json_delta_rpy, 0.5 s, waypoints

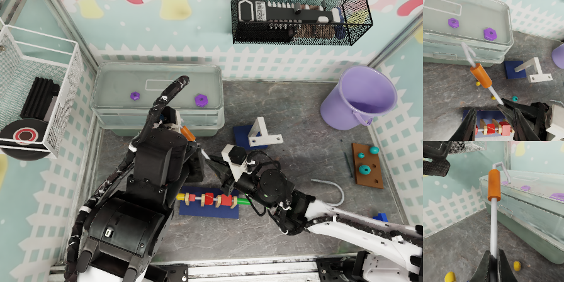R 305 137 204, 58 80 -17, 79 -60 -12, 7. L 300 196 306, 69 -26 -67, -5 -95 32, 38. Camera 127 179 750, 40 -8 -91, -4 -100 7

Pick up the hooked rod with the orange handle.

{"right": {"position": {"x": 3.8, "y": -2.4, "z": 12.4}, "rotation": {"roll": 1.5, "pitch": -1.6, "yaw": -1.4}, "grip": 0.00}, "left": {"position": {"x": 28.1, "y": 4.1, "z": 3.9}, "rotation": {"roll": -9.7, "pitch": 5.1, "yaw": 19.2}}}
